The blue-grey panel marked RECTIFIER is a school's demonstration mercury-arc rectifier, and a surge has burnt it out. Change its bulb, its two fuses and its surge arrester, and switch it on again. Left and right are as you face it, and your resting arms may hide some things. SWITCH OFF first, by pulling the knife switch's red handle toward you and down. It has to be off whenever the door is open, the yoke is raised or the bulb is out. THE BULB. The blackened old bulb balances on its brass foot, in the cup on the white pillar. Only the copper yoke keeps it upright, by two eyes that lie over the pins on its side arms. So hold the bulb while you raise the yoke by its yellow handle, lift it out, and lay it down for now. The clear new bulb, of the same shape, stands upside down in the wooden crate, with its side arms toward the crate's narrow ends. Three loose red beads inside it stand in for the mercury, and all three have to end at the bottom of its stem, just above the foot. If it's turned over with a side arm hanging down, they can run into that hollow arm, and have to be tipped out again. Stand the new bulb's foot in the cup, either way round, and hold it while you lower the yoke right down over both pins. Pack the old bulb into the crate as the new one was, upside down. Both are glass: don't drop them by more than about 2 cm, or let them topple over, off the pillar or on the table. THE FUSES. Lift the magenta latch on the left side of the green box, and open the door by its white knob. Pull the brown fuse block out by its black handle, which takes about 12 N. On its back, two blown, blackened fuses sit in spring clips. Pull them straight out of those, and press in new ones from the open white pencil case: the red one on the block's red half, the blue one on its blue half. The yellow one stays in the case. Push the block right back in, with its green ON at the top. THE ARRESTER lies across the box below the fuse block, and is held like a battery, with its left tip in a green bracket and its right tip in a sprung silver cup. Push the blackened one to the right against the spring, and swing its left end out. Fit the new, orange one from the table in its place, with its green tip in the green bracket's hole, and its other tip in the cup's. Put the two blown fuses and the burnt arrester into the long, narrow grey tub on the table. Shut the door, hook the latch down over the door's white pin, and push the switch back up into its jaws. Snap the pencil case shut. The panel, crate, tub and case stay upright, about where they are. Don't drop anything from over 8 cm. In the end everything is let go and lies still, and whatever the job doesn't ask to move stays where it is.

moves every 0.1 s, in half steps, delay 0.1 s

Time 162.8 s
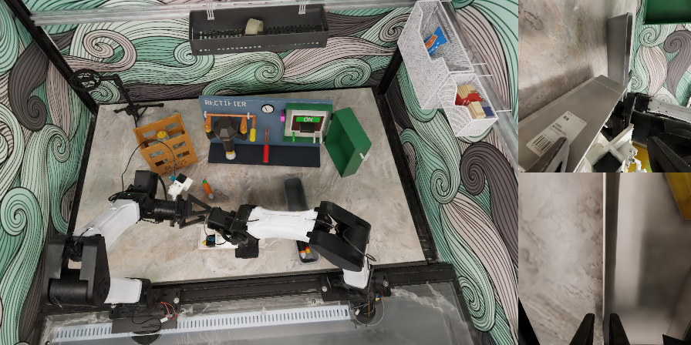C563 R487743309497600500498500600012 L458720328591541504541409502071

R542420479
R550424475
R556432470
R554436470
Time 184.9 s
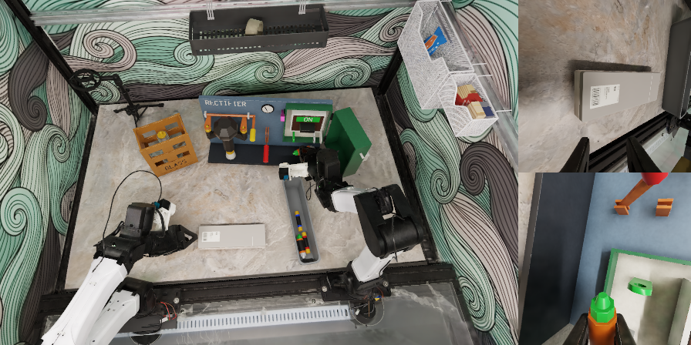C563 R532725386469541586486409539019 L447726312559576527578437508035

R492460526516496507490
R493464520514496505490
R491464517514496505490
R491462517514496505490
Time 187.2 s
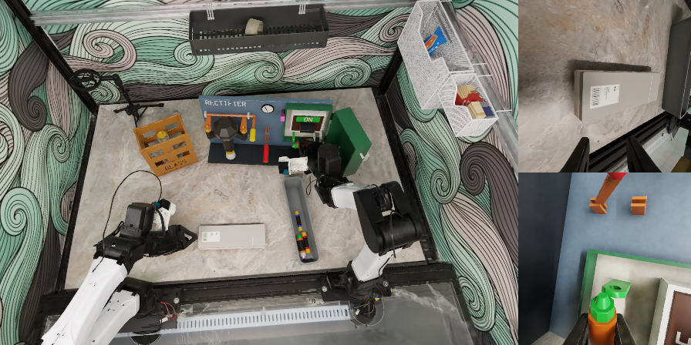C563 R531721390467535588488406533020 L447726312559576527578437508035

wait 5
R504496500
R508498501
R518498501502504500490
R528498502
R538498501502506500490
R548498499500510498490
R562500500500514498490
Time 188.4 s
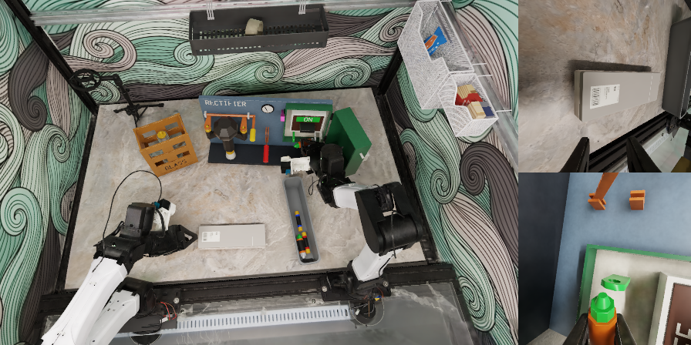C563 R533721390467534588489406533020 L447726312559576527578437508035

R570500501500516496490
R558500500500514496490
R558500502502518494490
R556502502503520492490
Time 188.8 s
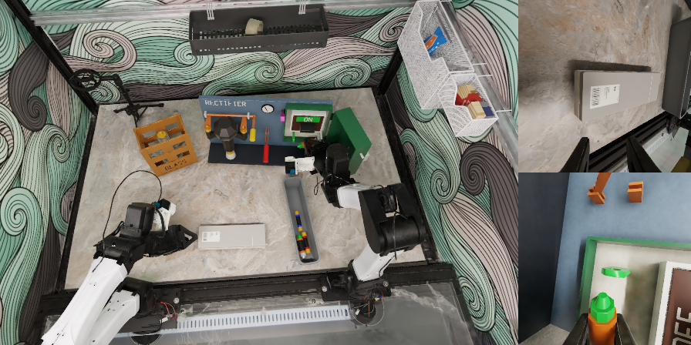C563 R535720390464534587491406533020 L447726312559576527578437508035

R558502504503522492490
R556502508501534492490
R553502512500544494490
R555502516500556494490
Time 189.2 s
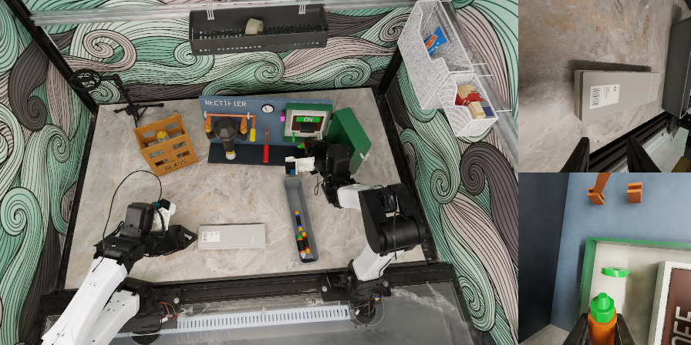C563 R535720390465534588491406533020 L447726312559576527578437508035

R557502518500562494490
R557504520498564496490
R559504520498566496490
R559504520498568496490
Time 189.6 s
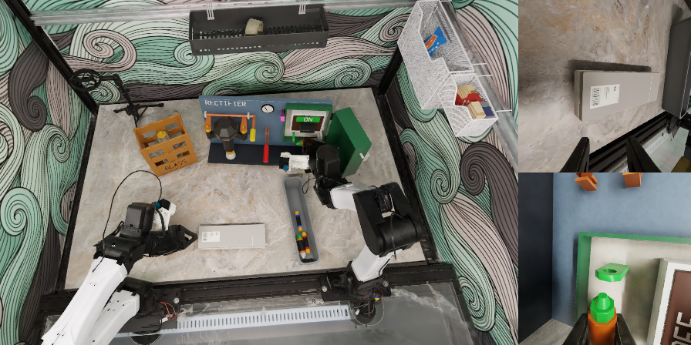C563 R535720391480534592496406534020 L447726312559576527578437508035

R559504520500568494490
R557504516500556494490
R559504512500544494490
R546504507501532492490
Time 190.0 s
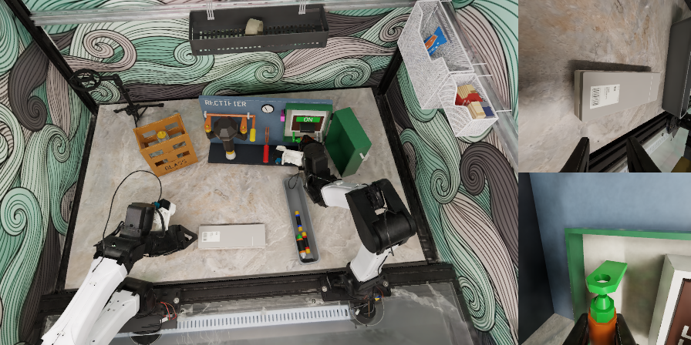C563 R535720393497535594503406535020 L447726312559576527578437508035

R528504506501524492490
R516504507501520492490
R512504505501518492490
R514504505501518492490
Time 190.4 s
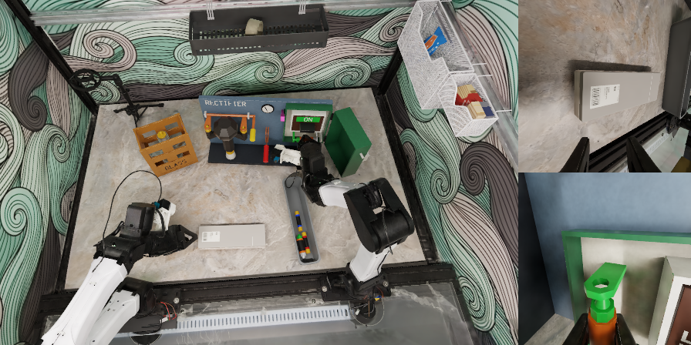C563 R534720393499535594504406535020 L447726312559576527578437508035

R516504505501516492490
R520504505501516492490
R514504505500514494490
R508502505500512494490
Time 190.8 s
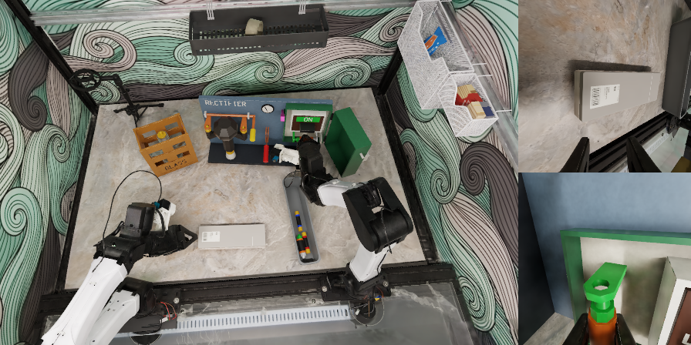C563 R534720393501535594504406535020 L447726312559576527578437508035

R504502504500510494490
R498502506500508494490
R492502505500506494490
R488502505500504496490
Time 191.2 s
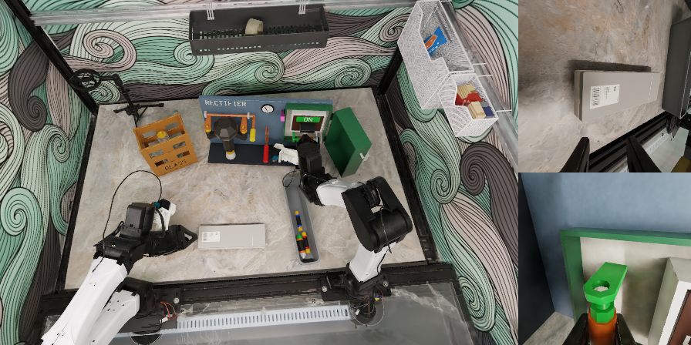C563 R534720393503535594503406535020 L447726312559576527578437508035

R488502503
R492502503
R492502503
R492500503
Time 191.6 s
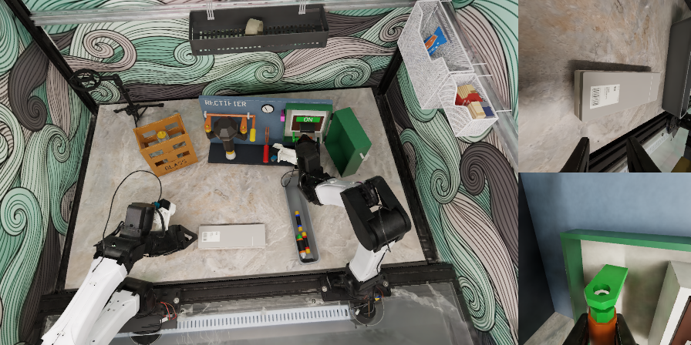C563 R534720394504535594503406535020 L447726312559576527578437508035

R492500503
R494502504
R494500504
R496500502
hold
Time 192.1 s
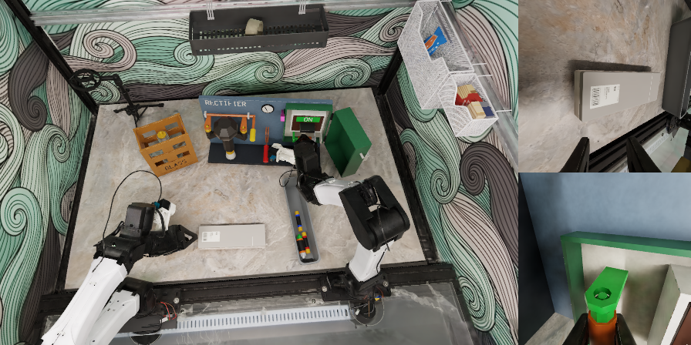C563 R533720394505535594502406535020 L447726312559576527578437508035

hold
hold
R500500502500500500514
R500500502500500500511
R500500502500500500509
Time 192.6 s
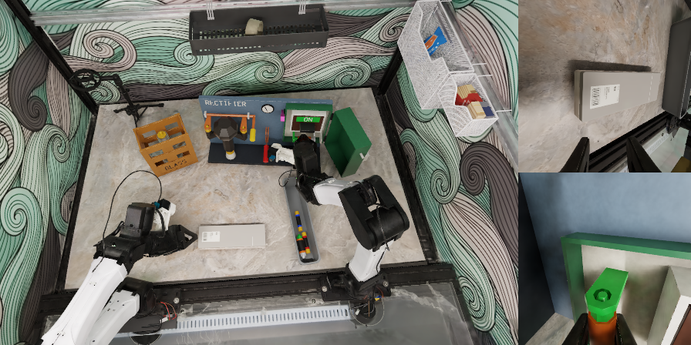C563 R533720394505534594502406534025 L447726312559576527578437508035

hold
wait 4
R504494472500500502500
R506484442500500504500
R507478428500500506500
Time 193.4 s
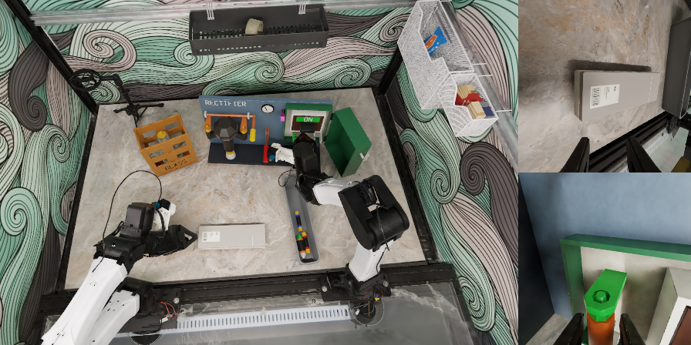C563 R533720393505535594502406535030 L447726312559576527578437508035

R517466421499500514476
R529468422499500520476
R537484420495500520490
R541494419492496526500
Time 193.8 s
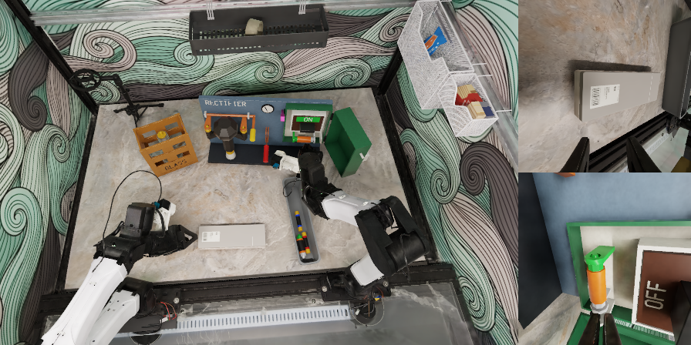C563 R535714382503533594509406533003 L447726312559576527578437508035

R541500421490494529500
R547502419490494533500
R541500419490492535500
R540506416488490535500
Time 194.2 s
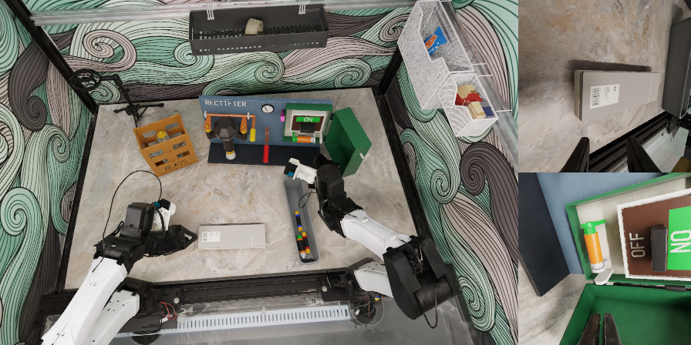C563 R544710370499533595523408532002 L447726312559576527578437508035

R536512416486488535500
R539516418484488535500
R539520420482486537500
R535524428482486535500
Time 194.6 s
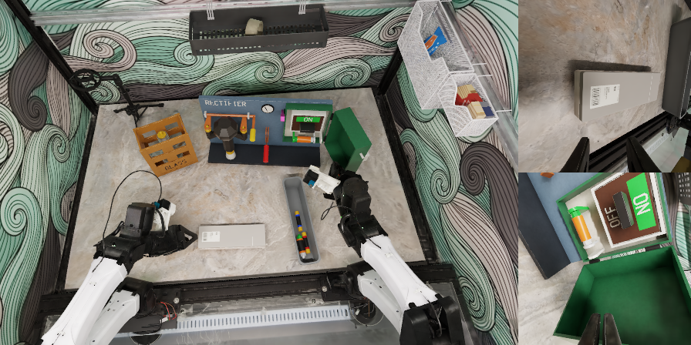C563 R554704360493530595540413530002 L447726312559576527578437508035

R534526434482484537500
R534526440481482539500
R530526448482482537500
R525512458487478539500
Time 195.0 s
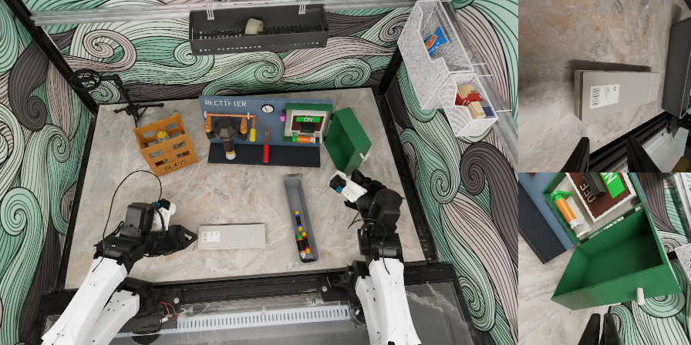C563 R567702351493530595555422528002 L447726312559576527578437508035

R522492469495476540500
R528476478501478540500
R529468486505478540500
R529464492507478543500
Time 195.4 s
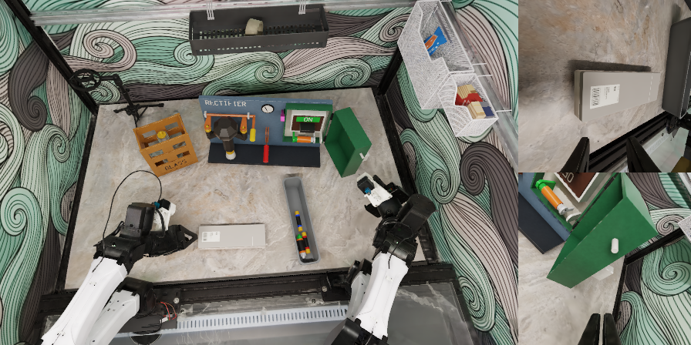C563 R580701347490531594570435529002 L447726312559576527578437508035

R524464496507480539500
R519464509509482541500
R517464519509482545500
R501474538505482548500
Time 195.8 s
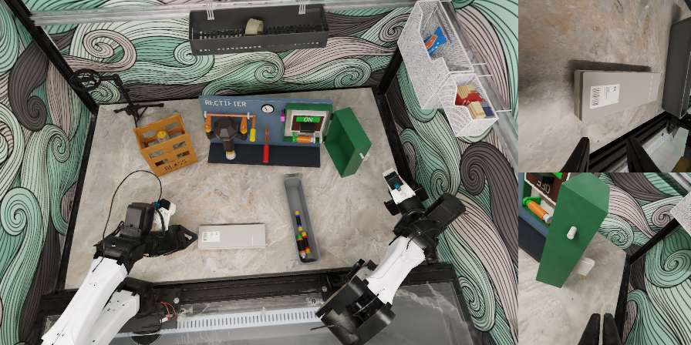C563 R589698349482528594582451530002 L447726312559576527578437508035

R491480551503484550500
R468490562501484548500
R456488563501484542500
R460490557502486536500
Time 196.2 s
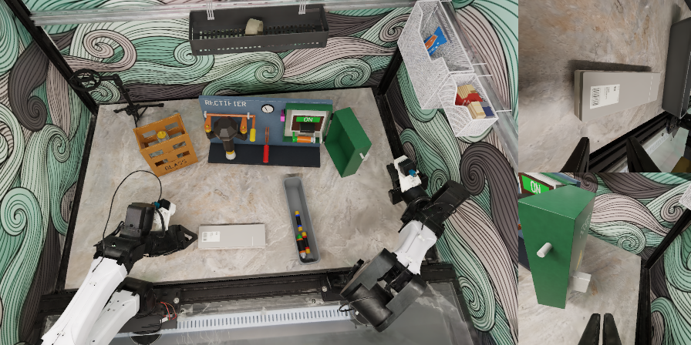C563 R590700356472525593589472535002 L447726312559576527578437508035

R478486537503494522500
R486486531503498518500
R486486527503498514500
R484494529501496514500
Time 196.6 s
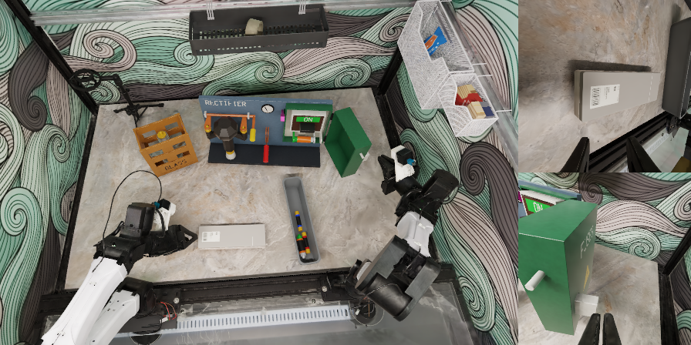C563 R584700364463521590591488540002 L447726312559576527578437508035

R486496525501496512500
R487492521501496510500
R489490517501496508500
R487492515501496508500
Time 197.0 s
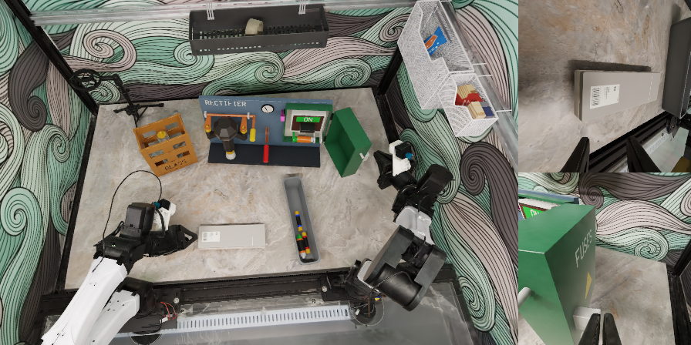C563 R582701368460520589591496542002 L447726312559576527578437508035

R489496515501496508500
R487498515501496508500
R489496509
R492490505
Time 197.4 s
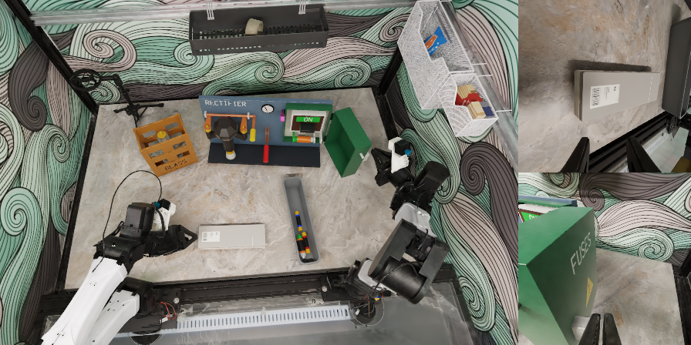C563 R581702371458519589590501543002 L447726312559576527578437508035

R494490502
R494492500
R494494500
R494494500
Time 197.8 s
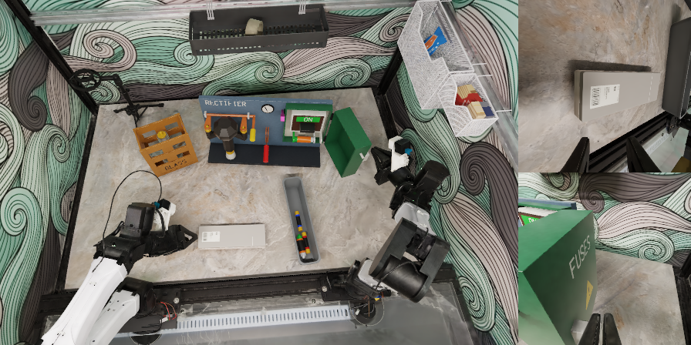C563 R581702371458518589590501543002 L447726312559576527578437508035

R494496500
R496496498
R498496498
R498496498
R498496498
R498496498
R498496498
R498496498
hold
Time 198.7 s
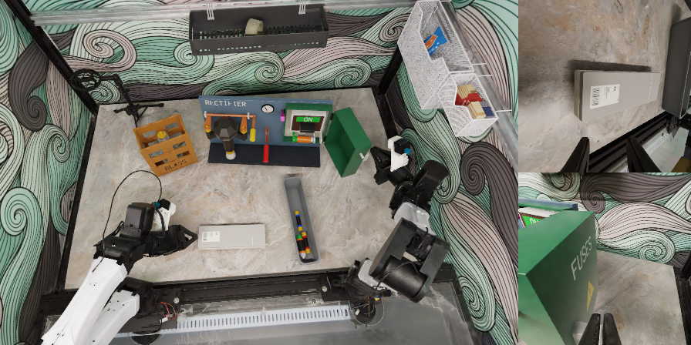C563 R581701371457517589590501543002 L447726312559576527578437508035

hold
hold
hold
hold
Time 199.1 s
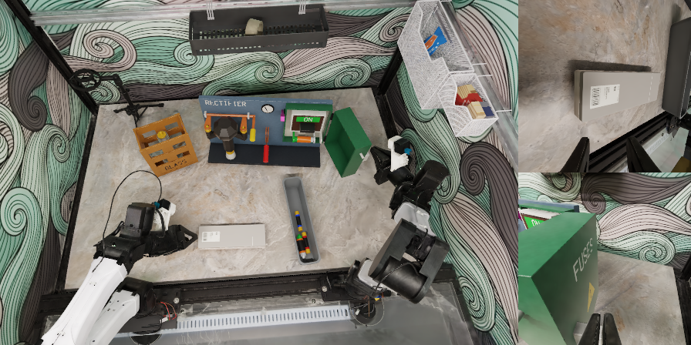C563 R580701371457517589590500544002 L447726312559576527578437508035

R473502486500502500500
R448502474500506500500
R446506472498506500500
R448512470496514504500
R448518472494520506500
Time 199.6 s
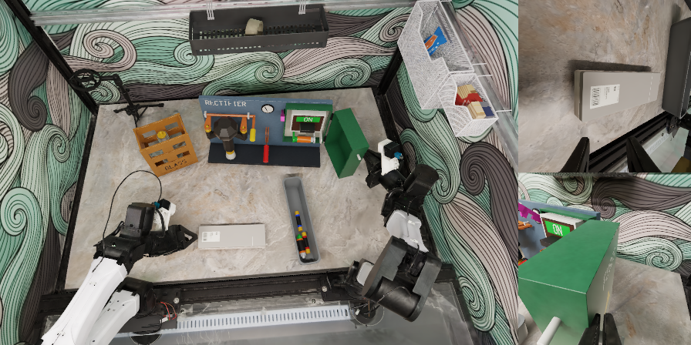C563 R572698367456515589589496545002 L447726312559576527578437508035

R454526473491518507500
R451524477491520507500
R453526483489524509500
R459530487487522509500
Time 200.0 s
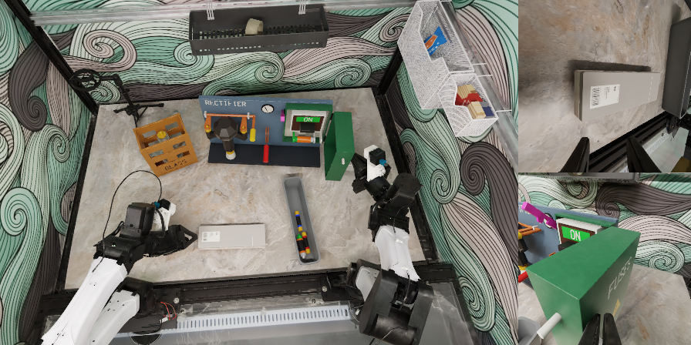C563 R561697363460513591591495541002 L447726312559576527578437508035

R458530493487524507500
R460534501486530507500
R466536502487526507500
R467534508488530505500
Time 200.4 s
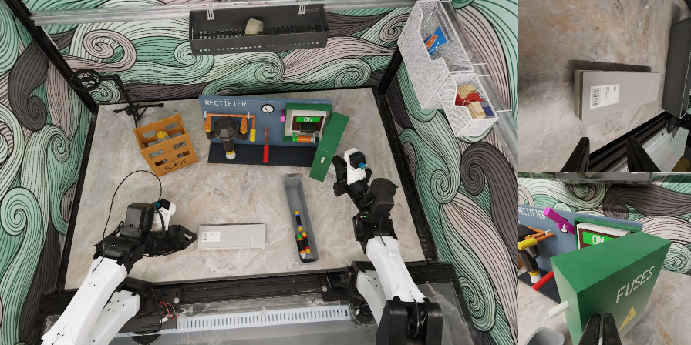C563 R548697361461513591592497539002 L447726312559576527578437508035

R469532518490534505500
R473528516492530503500
R472516528496532504500
R473502540500536504500
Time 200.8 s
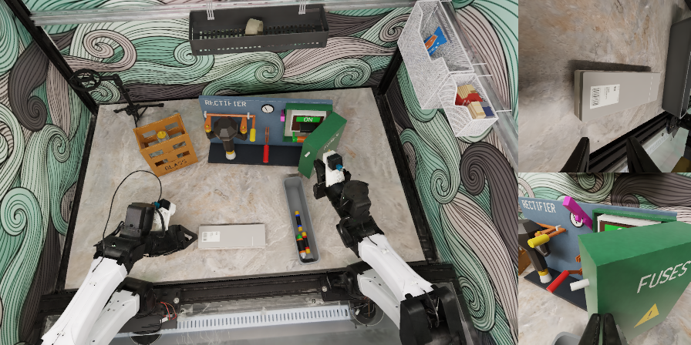C563 R537701361466519592594499535002 L447726312559576527578437508035

R479484539506532504500
R475476546510532507500
R474476552509532509500
R483476551509532509500
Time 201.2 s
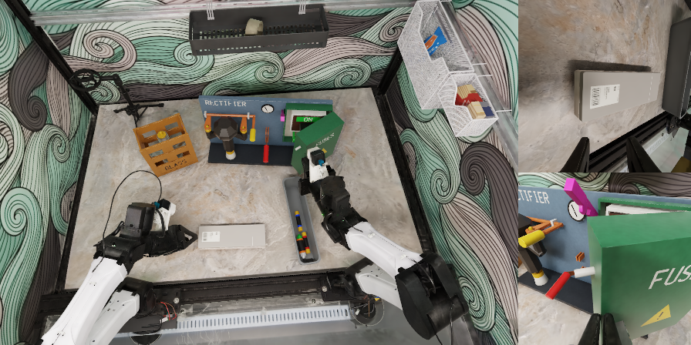C563 R528704365473522594596498529002 L447726312559576527578437508035

R486476555509530509500
R490478553509530509500
R490478555510528507500
R497478550512526507500
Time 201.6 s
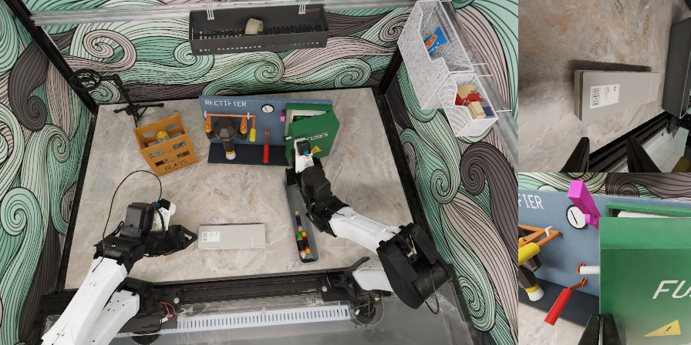C563 R522703373479522595598498522002 L447726312559576527578437508035

R503480544510524507500
R503484538508520507500
R502488532508516507500
R505492520506514506500
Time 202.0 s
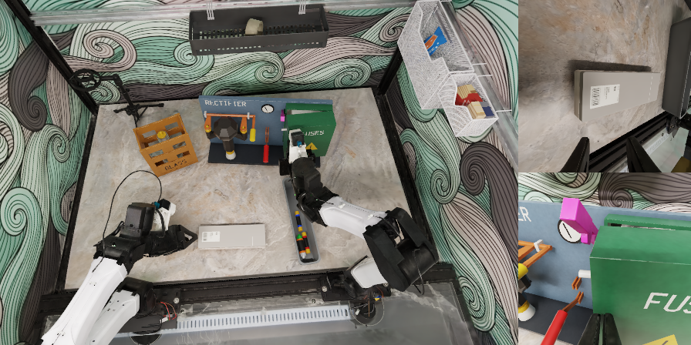C563 R519702379486520597599498515002 L447726312559576527578437508035

R507496518506514504500
R507496520504512504500
R506496524504512504500
R508496527504512504500
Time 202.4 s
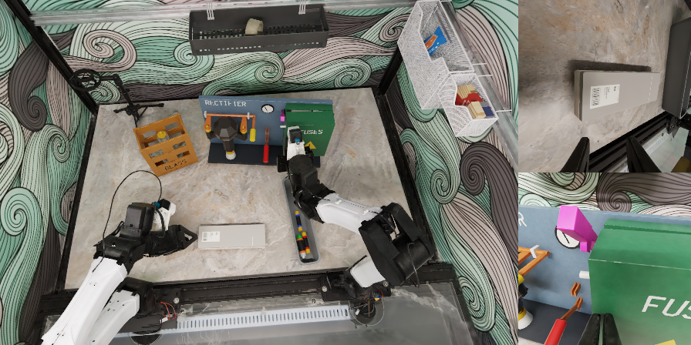C563 R519701381487519597599498513002 L447726312559576527578437508035

R508500525504512504500
R509502519504512504500
R511502513504510504500
R511502509502510504500
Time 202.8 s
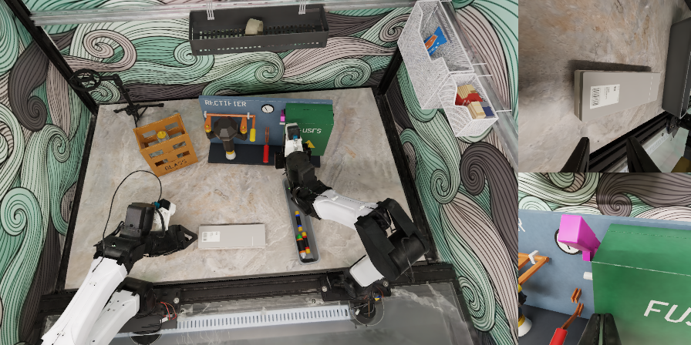C563 R517701383488518598599499512002 L447726312559576527578437508035

R511502509502510504500
R511502509502510504500
R512502507502510502500
R512502507502510502500
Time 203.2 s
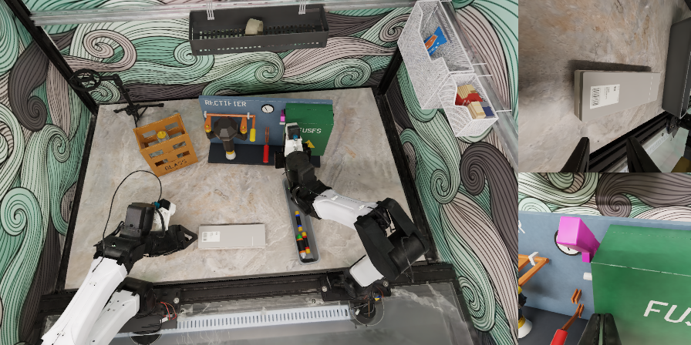C563 R517700383489518598599499512002 L447726312559576527578437508035

R512502507502508500500
R512502507500506500500
R512502507
R512502507
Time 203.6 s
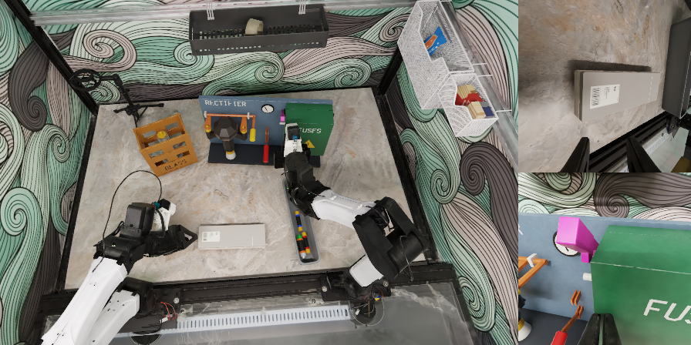C563 R517700383490517598599500510002 L447726312559576527578437508035

R512502507
R512502507
R509494487
R506484466
R501464456496504498500
R493446449494502498500
R481434457490498495500
R476428468486500495500
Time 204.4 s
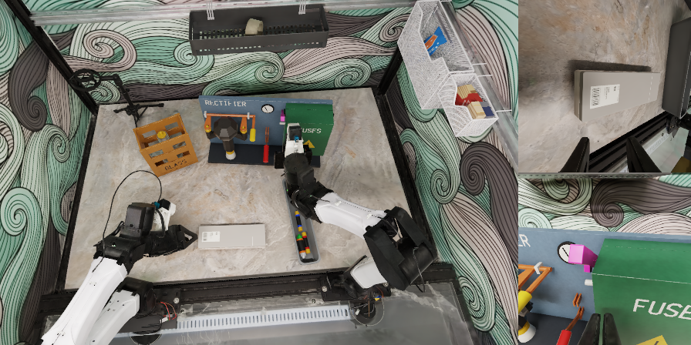C563 R517693379493516598600501507002 L447726312559576527578437508035

R475432478480498495500
R475440478476498492500
R485458491472496492500
R488472499468496492500
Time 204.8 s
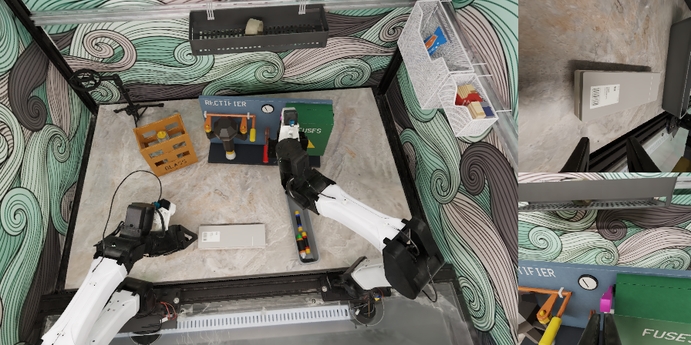C563 R512676379493518598600504506002 L447726312559576527578437508035

R495496516467496490500
R494520530463492488500
R505552546459492483500
R508564555459490483500
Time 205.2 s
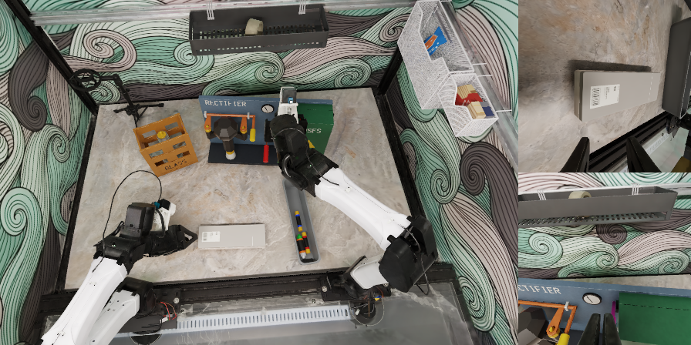C563 R512668384495527596600505504002 L447726312559576527578437508035

R502556530469488486500
R494544504477488490500
R489528483484488493500
R487516483490488495500
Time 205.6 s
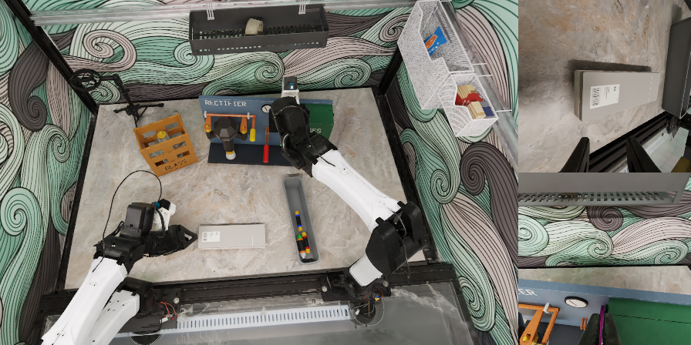C563 R515674392497538592600501503002 L447726312559576527578437508035

R485522485492490497500
R483532483494490500500
R485540481494490498500
R487548479494492498500
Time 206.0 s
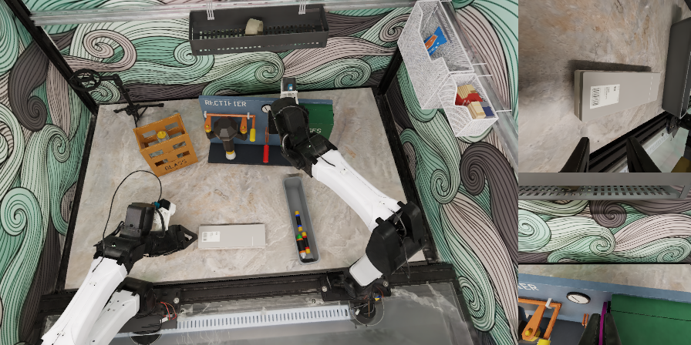C563 R514676391496540591600500504002 L447726312559576527578437508035

R489540477498494500500
R490534473500494502500
R494538470
R496536468
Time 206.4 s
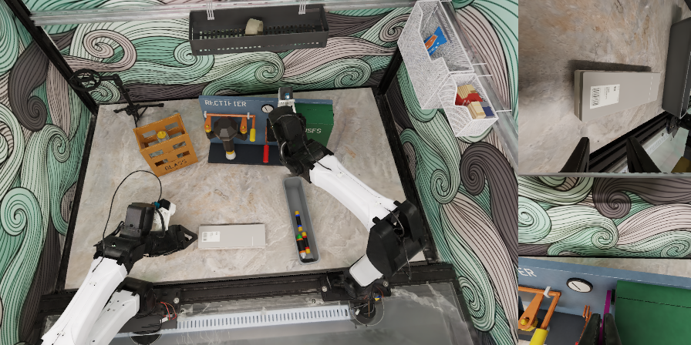C563 R513682389495542591600500506002 L447726312559576527578437508035

R498534472
R498534472
R498532474
R498530474
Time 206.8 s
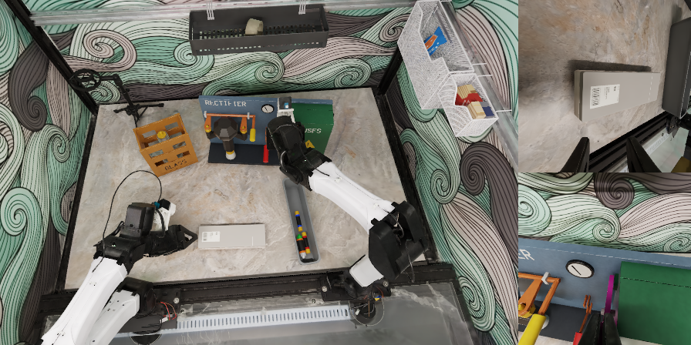C563 R512688386494543590600499507002 L447726312559576527578437508035

R499528478
R499530478
R499528478
R499528480
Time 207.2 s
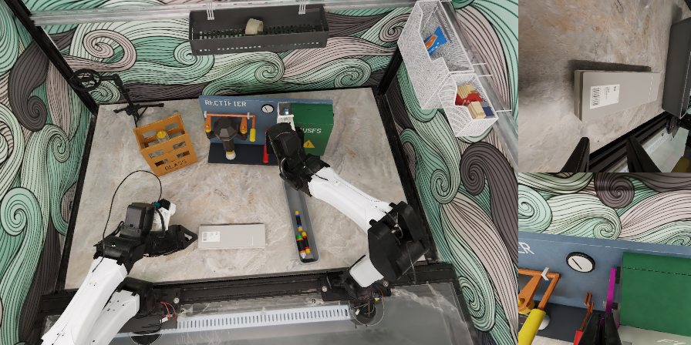C563 R512690385494539592600501507002 L447726312559576527578437508035

R499528480492496495500
R499528480492496495500
R499528480492496495500
R499528480492496495500
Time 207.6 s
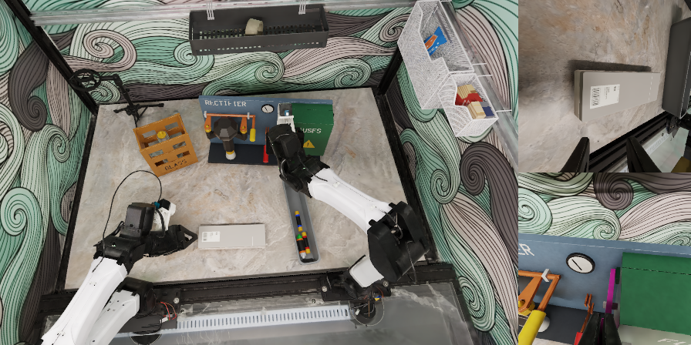C563 R512690385494538592600502506002 L447726312559576527578437508035

R491504477492498495500
R482482477494500494500
R460470469500504494540
R442460466506508496540
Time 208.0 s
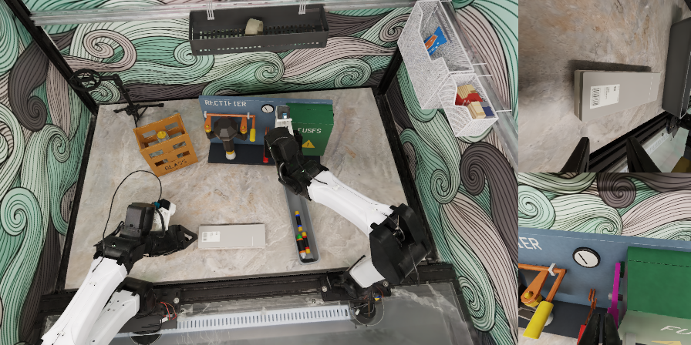C563 R510690382493540591600500508012 L447726312559576527578437508035

R455460479512512499522
R455472487516518501500
R453484489520522501500
R453486491520522501500
